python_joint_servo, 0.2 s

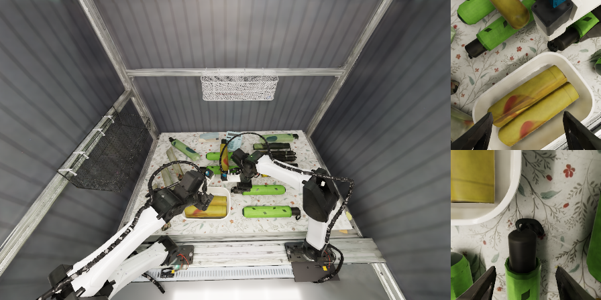R joints 41 113 90 -58 -8 -47, 289 -20 77, 0 20 -98, 100 -2 0, 62. L joints -39 57 52 -51 -5 -1, 211 153 174, 48 -28 -83, -59 -81 -7, 70. Camera -53 57 795, 63 -1 -77, -2 -100 -1
right.servo_j([0.713, 1.974, 1.567, -1.020, -0.133, -0.815])
right.gripper.move(0.062)
left.servo_j([-0.684, 0.996, 0.913, -0.895, -0.083, -0.011])
left.gripper.move(0.070)

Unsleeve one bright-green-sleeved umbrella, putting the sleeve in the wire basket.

right.servo_j([0.729, 2.050, 1.515, -0.903, -0.129, -0.797])
right.gripper.move(0.063)
left.gripper.move(0.071)
